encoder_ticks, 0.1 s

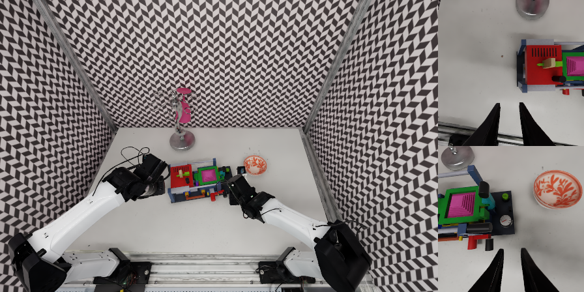R joints 40 74 41 -19 19 29, 285 -137 94, 64 12 -76, 10 -99 -7, 29. L joints -35 73 67 -63 -20 -41, 261 192 181, 46 8 -88, 17 -98 0, 30. Camera -107 -60 880, 63 0 -77, 0 -100 -1
2503,2889,2510,1830,2261,2379,29,1649,2880,2815,1331,1823,1579,30

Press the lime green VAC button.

2341,2938,2600,1734,2054,2287,0,1649,2880,2815,1331,1823,1579,29
